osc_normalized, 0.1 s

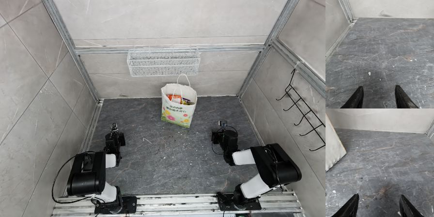R 378 -282 78, 90 -3 -43, 0 -100 6, 60. L 371 352 76, 86 17 -48, 16 -99 -5, 44. Camera -112 70 903, 64 -1 -77, -2 -100 -1

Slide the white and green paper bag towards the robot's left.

[0.086, 0.036, -0.021, 0.012, 0.001, 0.104, -0.29, 0.000, 0.000, 0.000, 0.000, 0.000, 0.000, 0.30]
